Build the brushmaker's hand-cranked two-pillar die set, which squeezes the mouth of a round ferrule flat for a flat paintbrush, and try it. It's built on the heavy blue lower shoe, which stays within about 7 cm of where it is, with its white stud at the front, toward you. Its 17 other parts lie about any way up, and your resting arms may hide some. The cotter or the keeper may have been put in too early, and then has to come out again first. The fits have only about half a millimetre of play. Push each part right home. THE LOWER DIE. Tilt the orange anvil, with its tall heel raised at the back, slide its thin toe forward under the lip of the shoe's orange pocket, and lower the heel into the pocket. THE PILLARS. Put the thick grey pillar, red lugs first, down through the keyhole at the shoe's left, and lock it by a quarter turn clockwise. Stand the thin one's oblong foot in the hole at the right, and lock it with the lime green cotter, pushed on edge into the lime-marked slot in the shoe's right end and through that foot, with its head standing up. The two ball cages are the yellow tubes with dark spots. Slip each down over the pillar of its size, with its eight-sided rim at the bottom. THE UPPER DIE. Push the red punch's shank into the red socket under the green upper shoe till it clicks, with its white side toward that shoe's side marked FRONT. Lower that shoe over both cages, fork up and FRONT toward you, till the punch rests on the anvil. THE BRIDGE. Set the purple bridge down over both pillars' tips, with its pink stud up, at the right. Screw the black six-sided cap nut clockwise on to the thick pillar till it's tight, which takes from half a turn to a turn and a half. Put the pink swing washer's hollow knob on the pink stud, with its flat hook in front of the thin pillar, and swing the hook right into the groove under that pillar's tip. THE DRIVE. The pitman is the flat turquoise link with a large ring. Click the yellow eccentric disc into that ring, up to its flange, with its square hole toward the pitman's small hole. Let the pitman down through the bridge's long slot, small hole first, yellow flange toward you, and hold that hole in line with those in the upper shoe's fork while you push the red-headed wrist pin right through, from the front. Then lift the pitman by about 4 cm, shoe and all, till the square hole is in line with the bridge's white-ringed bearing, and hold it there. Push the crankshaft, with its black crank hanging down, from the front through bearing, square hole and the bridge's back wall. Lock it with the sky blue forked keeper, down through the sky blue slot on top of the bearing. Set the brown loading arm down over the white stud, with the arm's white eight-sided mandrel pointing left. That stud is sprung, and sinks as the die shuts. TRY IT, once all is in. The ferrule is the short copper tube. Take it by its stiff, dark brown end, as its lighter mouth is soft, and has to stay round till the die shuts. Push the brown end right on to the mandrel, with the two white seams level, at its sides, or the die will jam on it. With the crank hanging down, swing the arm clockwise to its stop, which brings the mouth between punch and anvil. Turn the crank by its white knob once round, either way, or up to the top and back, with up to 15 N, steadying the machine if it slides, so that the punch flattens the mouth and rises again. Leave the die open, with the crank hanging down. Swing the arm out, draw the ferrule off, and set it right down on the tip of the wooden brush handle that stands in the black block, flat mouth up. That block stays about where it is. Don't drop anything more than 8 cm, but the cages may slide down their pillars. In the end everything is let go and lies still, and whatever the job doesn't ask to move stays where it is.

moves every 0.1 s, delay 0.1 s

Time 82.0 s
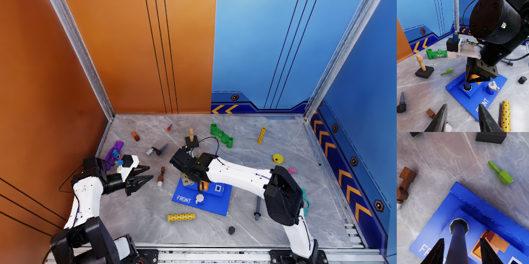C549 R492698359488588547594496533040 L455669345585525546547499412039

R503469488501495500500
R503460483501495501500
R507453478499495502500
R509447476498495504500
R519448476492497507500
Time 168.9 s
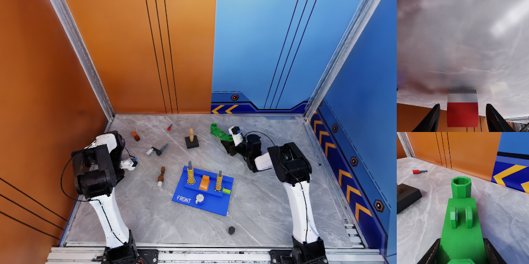C549 R534714422438526574576500564046 L399715358468591473565500424057

L500501500500500500460
L500501500500500500461
L500501500500500500470
L500500500500500500470
L500501500499500500470
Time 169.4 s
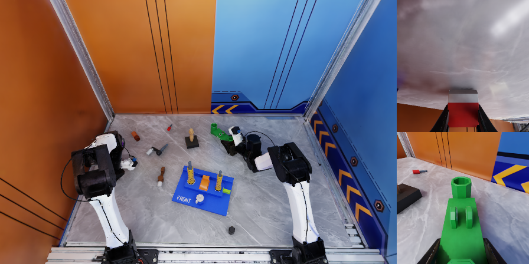C549 R534714422438526574576500564046 L399715359468591473565500424031

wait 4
R501496500499500499490 L501493497
R501491499498500499490 L502486494497500499490
R500484498495500500490 L501477495498499500490
R500476496492500501490 L501468499500499501490
R492466492483500508490 L509463512511498506490
R483457489475501514490 L517458523520498510490
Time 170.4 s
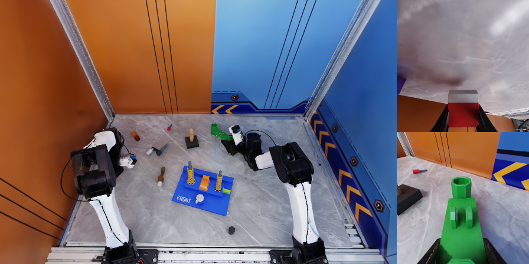C549 R534713421438530573577505564046 L399711360468591473566500425031

R473442483468501520490 L534452534533498513490
R465429478464500525490 L547451542541499514490
R464420470462501527490 L557452539547498511490
R466418464461502527490 L560451539550497507490
R471422454458503524490 L561450532552496500490
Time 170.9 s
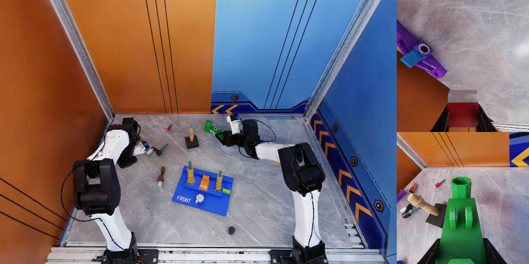C549 R524696414432543559573546550046 L417694370457590511560537429031

R474426448457504523490 L562447528554495495490
R479426441456505521490 L562445519554495488490
R482425436456505520490 L563443513553496483490
R487427435459505517490 L560443506550497478490
R491429436463505515490 L558443501548497474490
